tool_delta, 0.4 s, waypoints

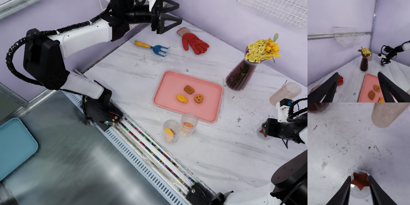R 471 675 235, 8 89 44, 97 3 -23, 40. L 72 372 544, 100 1 2, 2 -2 -100, 83. Camera 716, -2 88 47, 100 2 0

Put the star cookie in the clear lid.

R539496416499502499499 L500500500500500500501
